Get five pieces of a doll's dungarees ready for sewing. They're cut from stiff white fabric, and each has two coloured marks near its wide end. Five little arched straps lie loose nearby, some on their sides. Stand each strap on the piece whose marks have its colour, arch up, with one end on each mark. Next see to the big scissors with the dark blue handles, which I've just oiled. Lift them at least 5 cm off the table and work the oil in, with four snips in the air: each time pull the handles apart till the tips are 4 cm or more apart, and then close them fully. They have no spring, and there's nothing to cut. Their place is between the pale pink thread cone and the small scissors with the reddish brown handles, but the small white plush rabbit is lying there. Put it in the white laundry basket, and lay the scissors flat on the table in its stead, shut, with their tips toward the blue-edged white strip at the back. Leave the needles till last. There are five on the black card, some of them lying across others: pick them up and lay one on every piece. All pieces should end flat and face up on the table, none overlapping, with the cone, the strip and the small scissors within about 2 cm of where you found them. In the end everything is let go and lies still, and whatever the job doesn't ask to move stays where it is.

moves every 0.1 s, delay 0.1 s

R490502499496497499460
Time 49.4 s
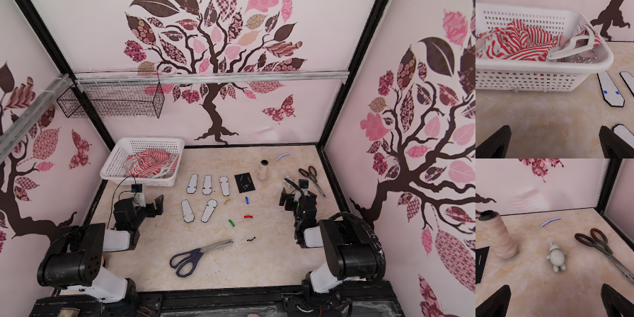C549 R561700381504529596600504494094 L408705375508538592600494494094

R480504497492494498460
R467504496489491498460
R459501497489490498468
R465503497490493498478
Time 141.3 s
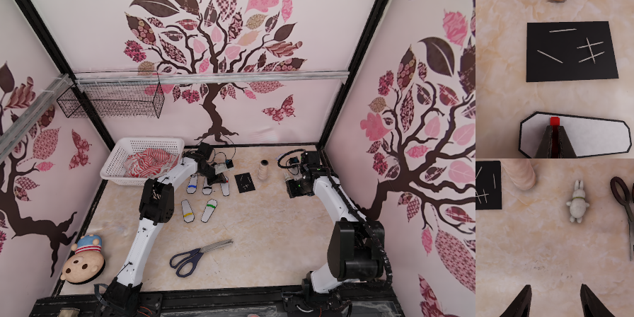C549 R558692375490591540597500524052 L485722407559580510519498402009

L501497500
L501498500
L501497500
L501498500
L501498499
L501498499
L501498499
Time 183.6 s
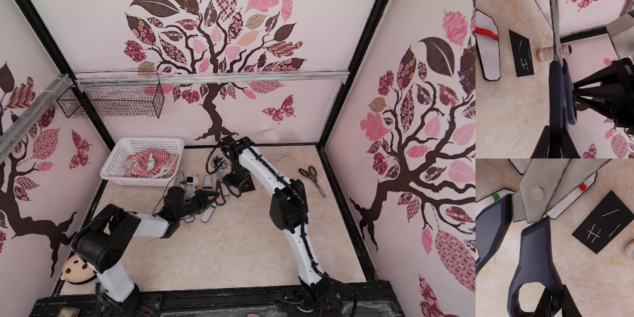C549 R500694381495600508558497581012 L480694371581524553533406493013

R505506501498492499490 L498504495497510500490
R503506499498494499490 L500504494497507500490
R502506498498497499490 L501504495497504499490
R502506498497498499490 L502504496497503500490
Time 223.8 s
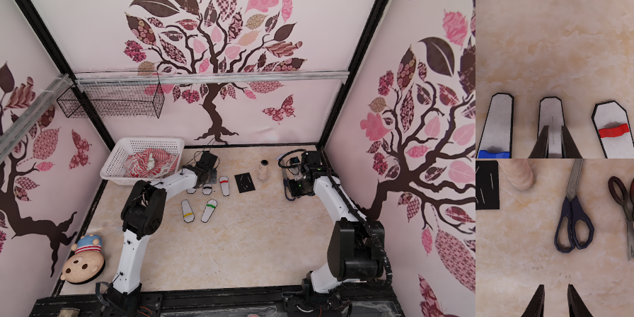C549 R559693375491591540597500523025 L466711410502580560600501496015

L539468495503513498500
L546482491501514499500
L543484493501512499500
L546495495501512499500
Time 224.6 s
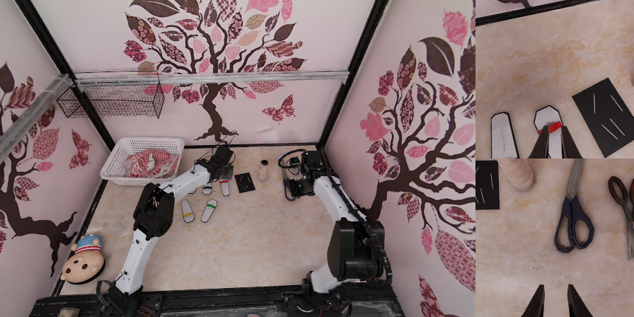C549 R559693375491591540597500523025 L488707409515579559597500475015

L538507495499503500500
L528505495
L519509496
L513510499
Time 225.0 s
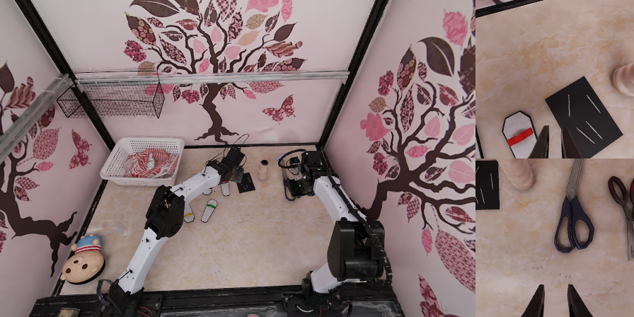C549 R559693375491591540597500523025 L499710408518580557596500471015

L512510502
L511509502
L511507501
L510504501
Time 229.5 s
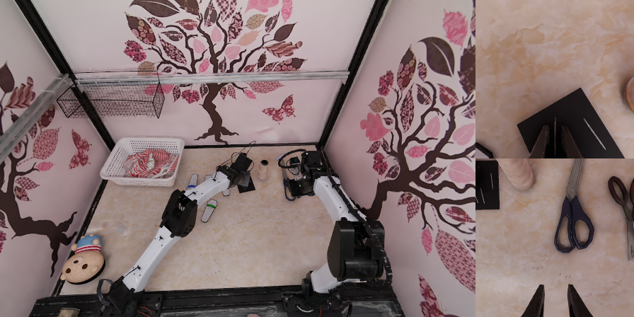C549 R559693375491591540597500523025 L505723413517580558596500473015

L500502498
L500502498
L500502498
L500502498
L500501498499500501485
L500501498499500501485
L499501498499500501495
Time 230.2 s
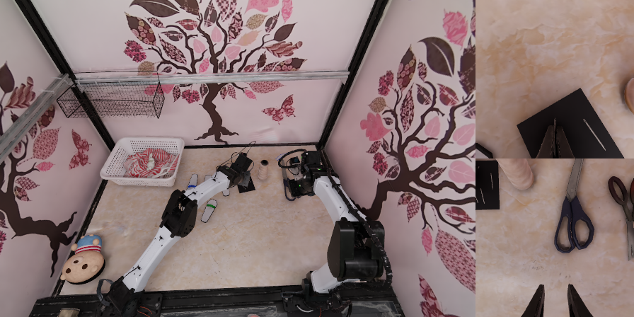C549 R559693375491591540597500523025 L505723413517579558596500473000

L500501498
L500501498
L500501498
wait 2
L501479500502499499500
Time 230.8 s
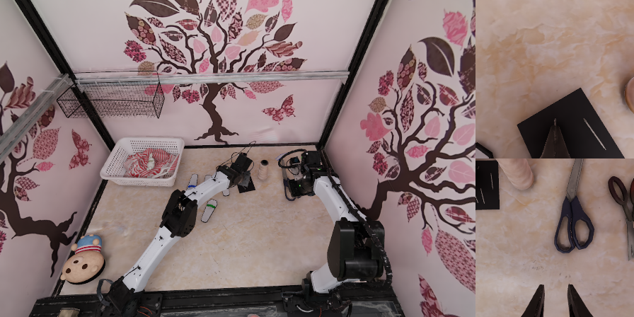C549 R559693375491591540597500523025 L505723413516580558596500473000

L502456501506498496500
L502458502506498496500
L501459503506498496500
L501459505507498496500
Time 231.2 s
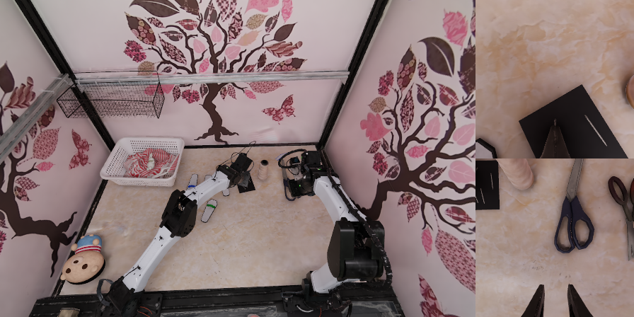C549 R559693375491591540597500523026 L504723412515581557596501473000

L502459506507498495500
L502459507507498495500
L502459507507498495500
L500448500507494495500
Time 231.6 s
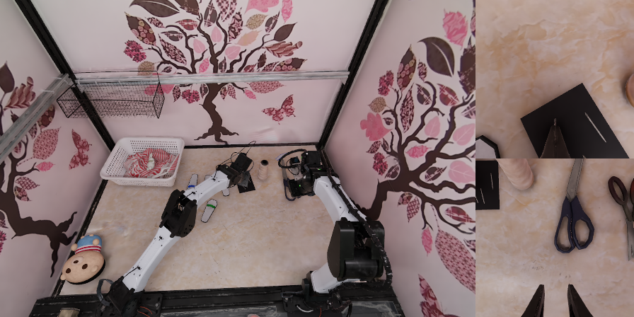C549 R559693375491591540597500523026 L504720412515580557596501473000

L498443492506489496500
L483453489504486497500
L471470487502485498500
L469489491499488500500
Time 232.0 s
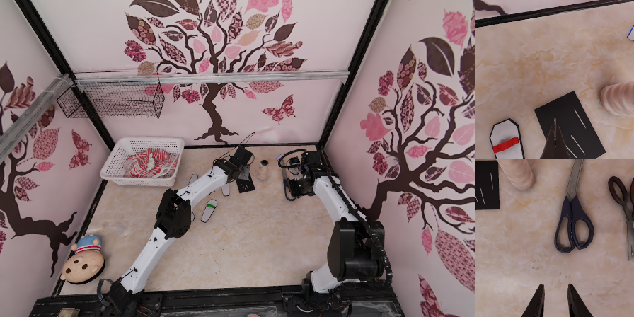C549 R559693375491591540597500523026 L502704409512577562598499483000

L465496499501488499500
L460498505502487498500
L461500505502488498500
L461493509504487497500
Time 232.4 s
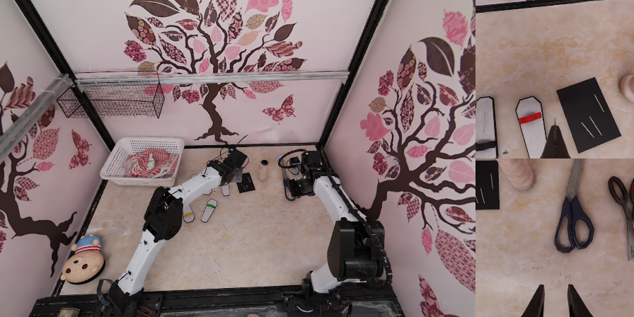C549 R559693375491591540597500523026 L490706405503580560600501494000

L461490510505487497500
L467491507504489497500
L464493507504488498500
L460495506504487498500
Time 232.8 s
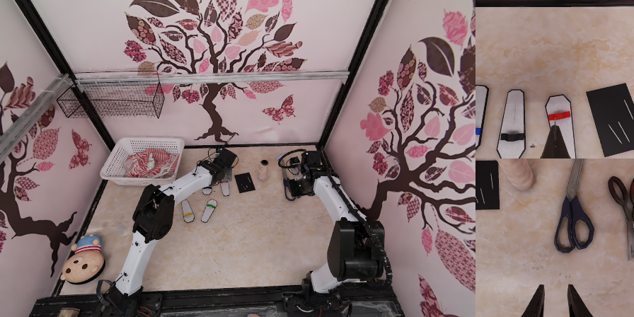C549 R559693375491591540597500523026 L479704406497579562600500505000

L465497505503489498500
L462500505502488499500
L461502505502488499500
L463505503502489499500
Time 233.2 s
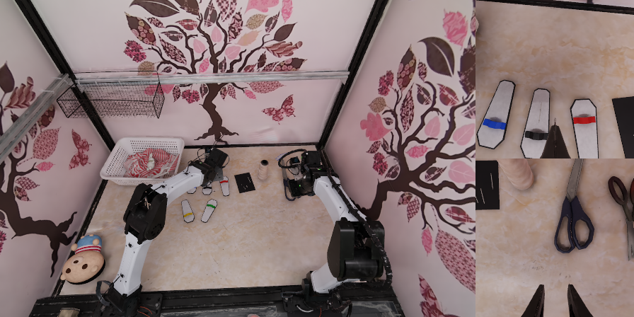C549 R559693375491591540597500523026 L467705405491579561599500516000

L460508502501492500500
L462507503501495500500
L465506504
L477502506
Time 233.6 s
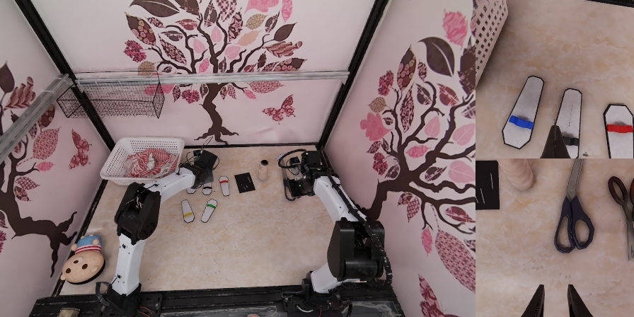C549 R559693375491591540597500523026 L454709404484580558597501524000

L486505507502502499500
L493508508501503499500
L493511507500503499500
L492511507
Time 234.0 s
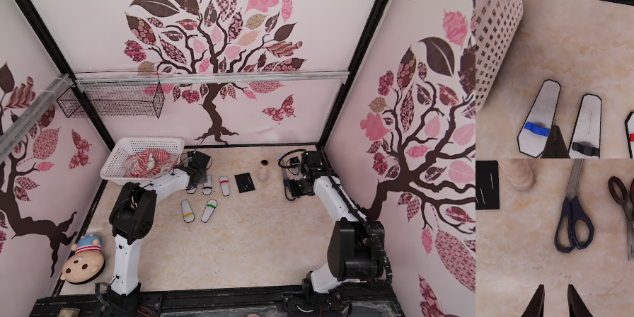C549 R559693375491591540597500523026 L450711404484580558597501524000

L492513506
L493514505
L494514505
L495514505
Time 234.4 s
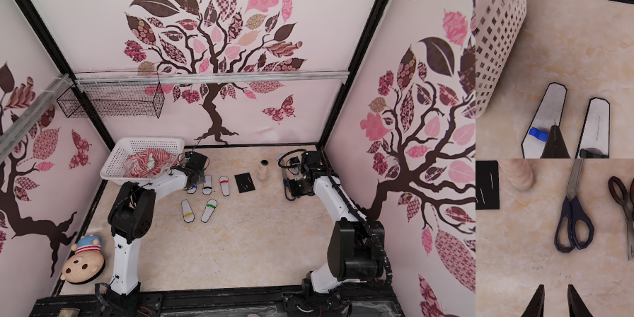C549 R559693375491591540597500523026 L448712405484579559597501524000

L494515505
L495514504
L497513503
L499511503
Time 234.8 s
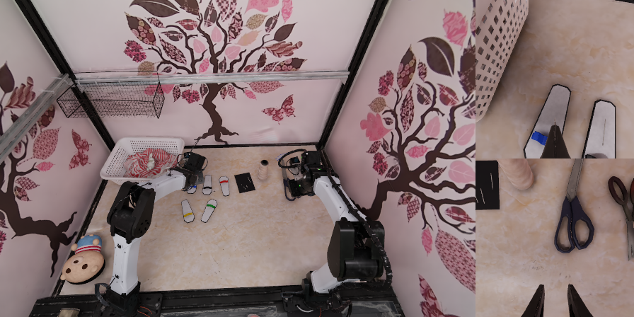C549 R559693375491591540597500523026 L446713406485579559597501524000

L499511503
L499511503
L499511502498502500500
L499511502
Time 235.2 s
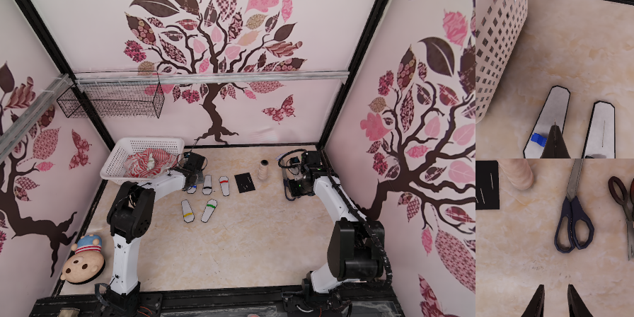C549 R559693375491591540597500523026 L446713406486579560597500524000

L499511501
L500510500
L500507500
L500502500
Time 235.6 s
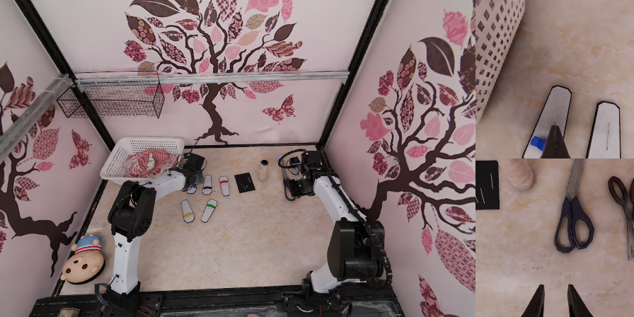C549 R559693375491591540597500523026 L446716406486580558597501522000

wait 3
L499504503
L499507505
L498510506
L499507505
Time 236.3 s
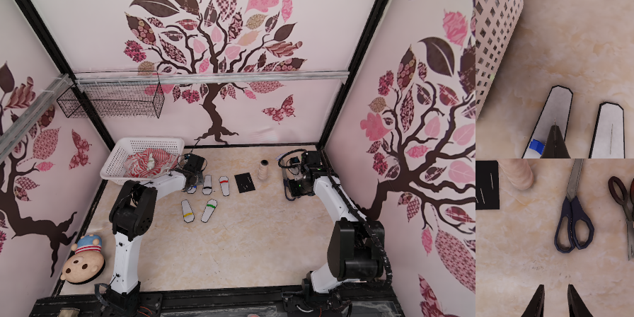C549 R559693375491591540597500523026 L446719407485580558597501523000

L500504506501499500500
L501502507
L501503508
L500503509
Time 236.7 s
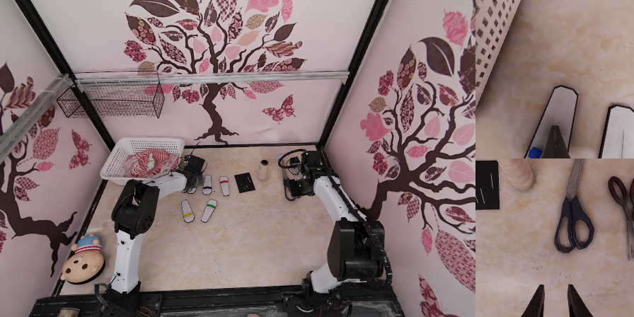C549 R559693375491591540597500523026 L445722407485581557597502523000

L500500509
L500498508
L500497506
L500498505
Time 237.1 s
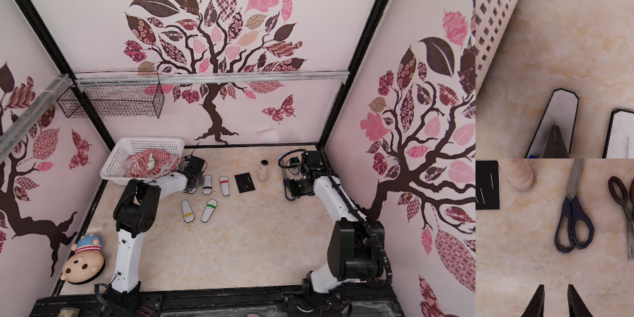C549 R559693375491591540597500523026 L445722408485580557597501523000

L500497504
L501497504
L501497504
L501498503
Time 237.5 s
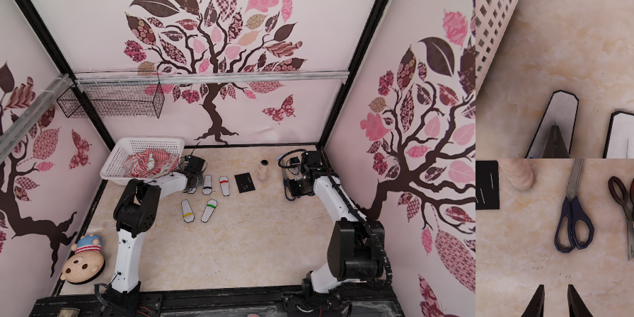C549 R559693375491591540597500523026 L445722409485580558597501523000

L500498501
hold
hold
R491504503501497501486 L500499500500499500514
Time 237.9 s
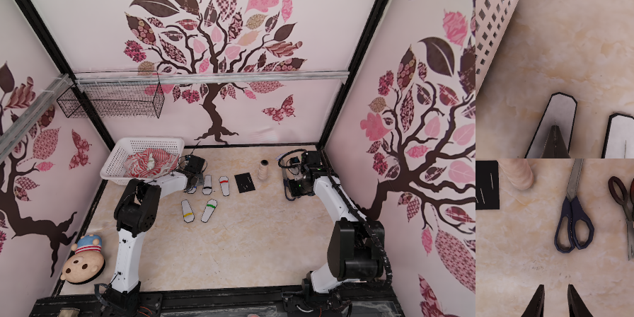C549 R559693375491591540597500523026 L445722409485580558597501523000

R482507507501495501486 L499499500500499500512
R470511513502493501492 L499499500500499500509
R462515516502492502500
R467513516503494502500
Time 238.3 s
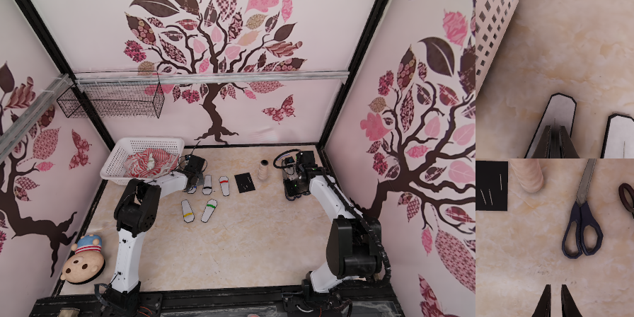C549 R551695377487591540595500530012 L445722409485580558597501523012

R468511518504496502500 L502489501501500500500
R466510519504496502500 L505479503502500499500
R469509518504497501500 L506475504
R467509520504496501500 L509468501
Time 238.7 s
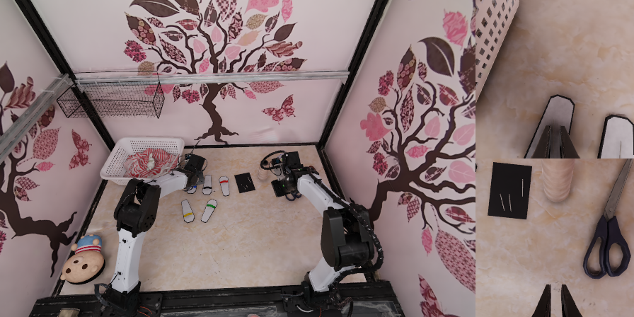C549 R540700380483590539593501538012 L446719411486579559597500523012

R467507523505497501500 L512462496499501499500
R471505523506497501500 L512463493
R468507522506497501500 L507458483498502499500
R468507522505497501500 L504455472497503499500
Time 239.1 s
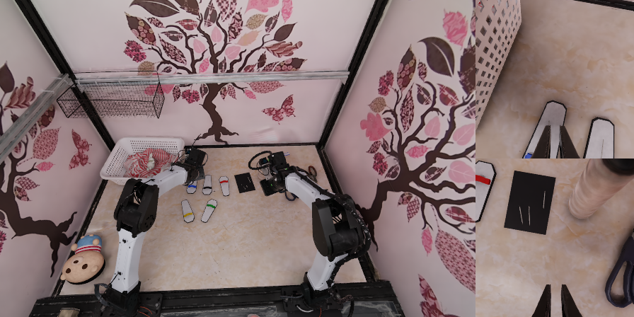C549 R530704385480589540590501543012 L447713411485580558597501524012

R470506522505497501500 L501456470498503498500
R469508523504498501500 L494463464498504498500
R469511522504500501500 L487476457496504498500
R471511522503502501500 L486487457494504499500
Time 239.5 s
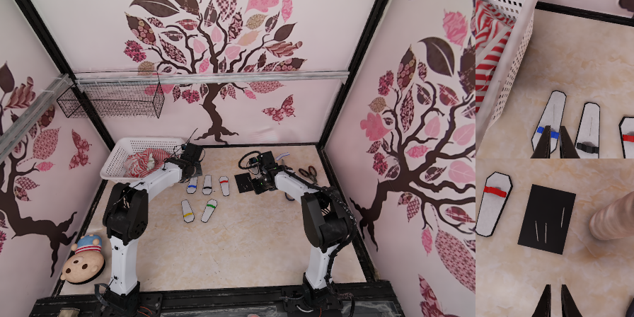C549 R519708390477588541588501547012 L445701403487581558597500523012

R477516524503502500500 L484488458495505499500
R484520526502503500500 L480487460496505498500
R489521527502503500500 L479488461496505498500
R493514519502503500500 L479486462497505498500
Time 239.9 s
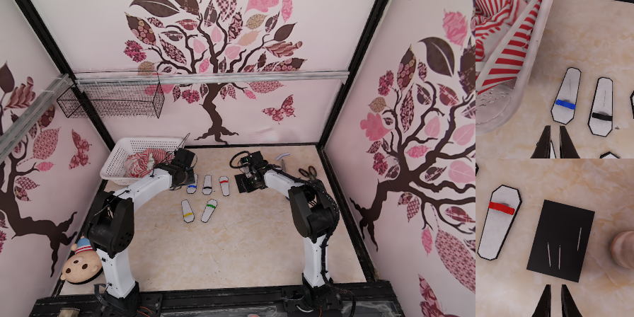C549 R512714396477588541588501548012 L438699392488583554598501521012

R497506511503502500500 L481486461497506498500
R500498508503502500500 L482490461496506498500
R500496507503502500500 L481490460496506498500
R500497505 L481490459496506498500
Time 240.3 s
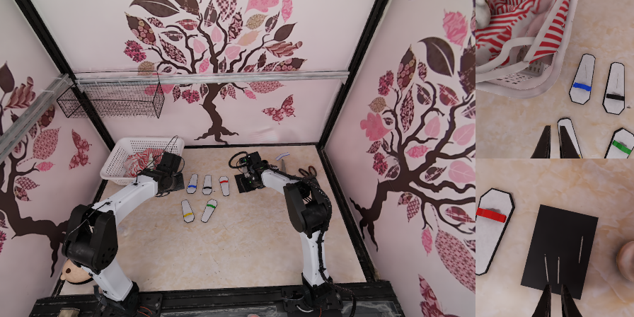C549 R511716398477588541588501547012 L431695382490584553598500519012

R500497505 L482493460495506499500
R500498505 L482493459495506499500
R500498504 L481496457494506499500
R500499502 L482499457494506499500
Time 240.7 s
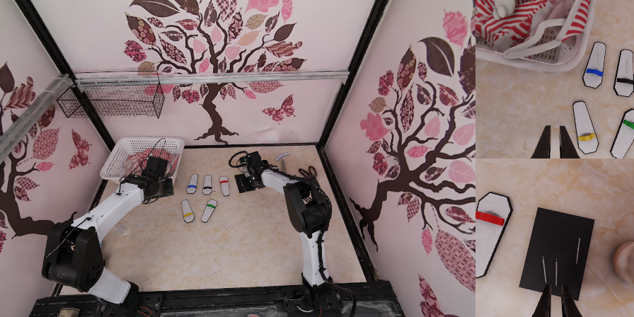C549 R512716399478587543589500546012 L423692372491586550598500517012

L482499456495505499500
L483499457495505499500
L484499459496505499500
L491500469497505499500
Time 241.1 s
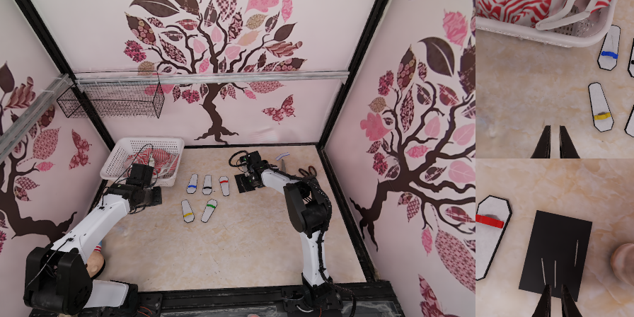C549 R512715399478587543589500545012 L415690361491587548599501517012

L494502473497505498500
L496503475496504498500
L495503475496504498500
L496502477497504499500
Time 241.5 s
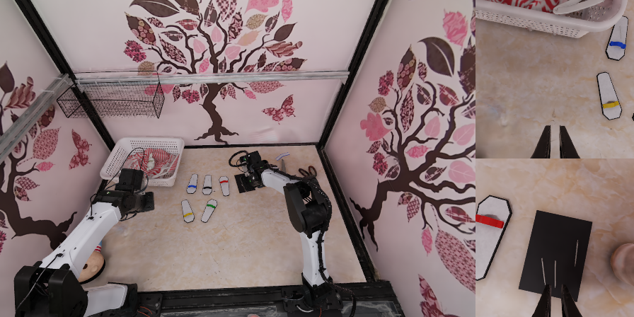C549 R512715399478587543589500545012 L412689356491588547599501516012

L498503479498504499500
L499504481498504498500
L500504482498503498500
L500503483498503498500
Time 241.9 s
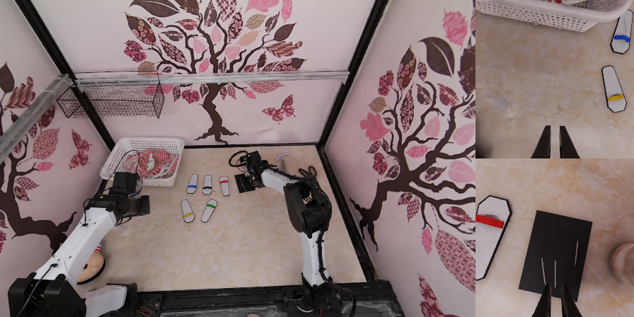C549 R512715399478587543589500545012 L410688352491588546599501516012

L500503484498503498500
L501503485498503498500
L502504488498503498500
L504504489499503498500
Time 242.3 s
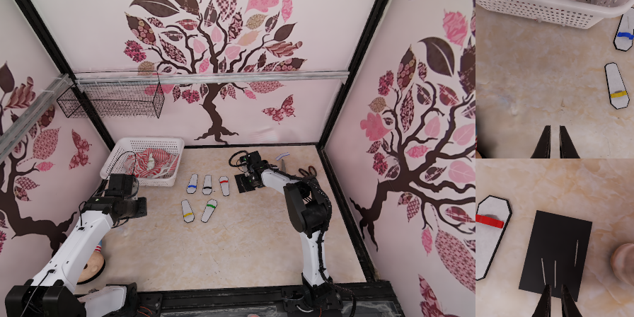C549 R512715399478587543589500545012 L408688351491588546599501516012

L505504491499503498500
L505504491499503498500
L505504492499503498500
L505504492499503498500
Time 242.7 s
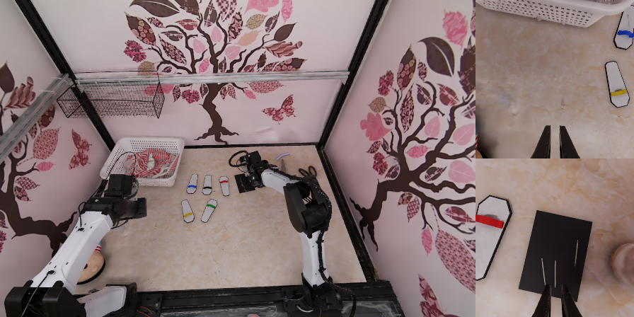C549 R512715399478587543589500545012 L408688350492589546599501515012

L504503493
L503501496
L501501498
hold
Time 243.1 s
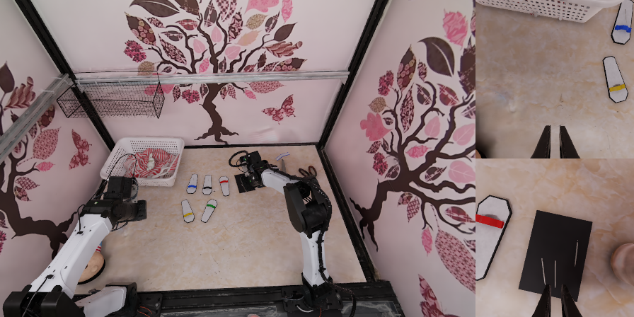C549 R512716399478587543589500545012 L409689348494589545599500513012

hold
hold
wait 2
R499507502
R498512503
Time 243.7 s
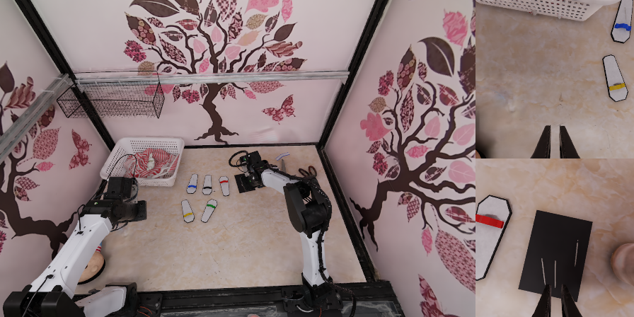C549 R512716399478587543589500545012 L409689348494589545599500513012

R498515504
R498509504
R498505504
R497504504
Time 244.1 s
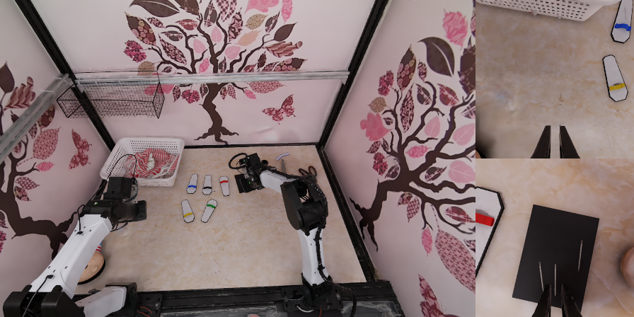C549 R511720400479588542589500545012 L409689348494589545599500513012

R497507504
R498510503
R498510503
R498507502501501501500
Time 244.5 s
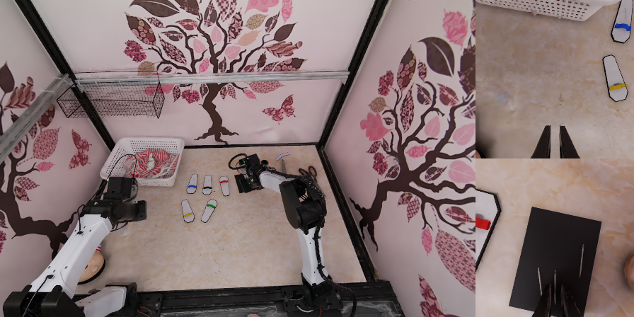C549 R511723401478588543589500545012 L409689348494589545599500513012

R498504502
R498503501
R499503499
R499503499
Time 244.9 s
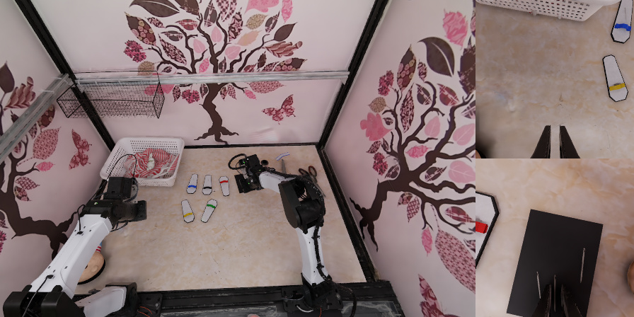C549 R511723402478587544589500545012 L409689348494589545599500513012

R499503499
R500503498
R500503498
R500503498
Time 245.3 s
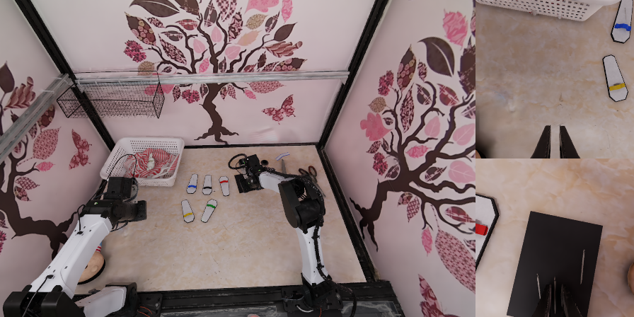C549 R510723402478587544590500544012 L409689348494589545599500513012

R500502497499500499487
R500501497499500499487
R500501497
R501501497
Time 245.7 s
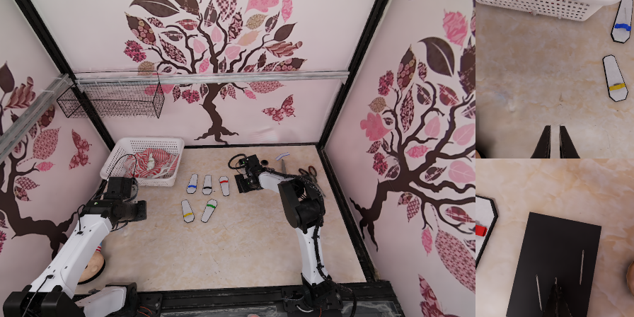C549 R511723402479587545590499544000 L409689348494589545599500513012

R501501497
R501501497
R499486499501500501500
R497471502503500502500
R497471502503500502500
R497472502503500501500
R497472504504500502500
R497472505504500502500
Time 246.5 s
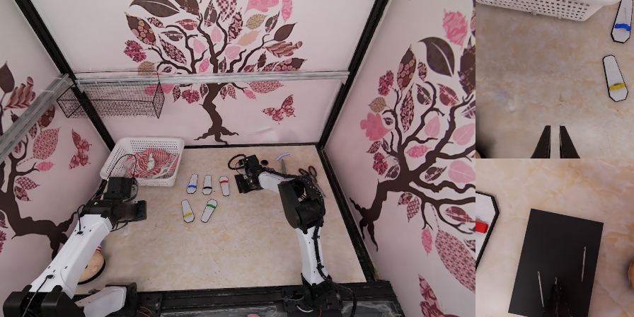C549 R510723401479588543590500544000 L409689348494589545599500513012

R497472506504500502500
R497472506505500502500
R493460502505501502500
R489453496505501502500
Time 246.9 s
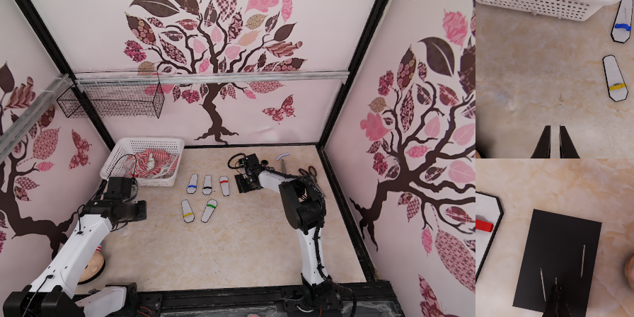C549 R510718401478587544590500544000 L409689348494589545599500513012

R478458488503501502500
R471470482
R473486482
R472497482498503499500
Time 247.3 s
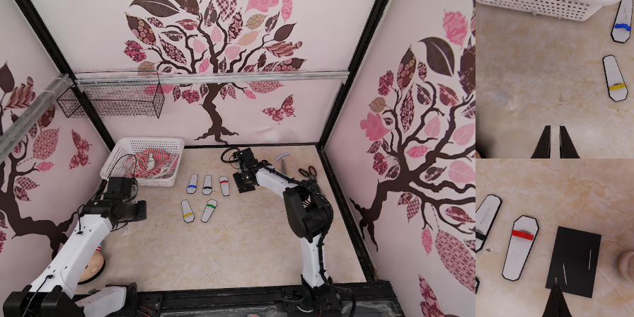C549 R500705396475585547589501546000 L409689348494589545599500513012

R472500484498505499500
R474499488500505500500
R470501488500505500500
R469506487499505499500
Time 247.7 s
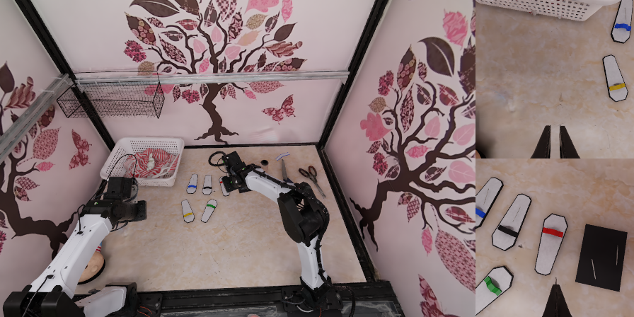C549 R490703390475585547589502545000 L409689348494589545599500513012

R472508490499505499500
R469513490499504498500
R470520488497505497500
R474523489497505496500
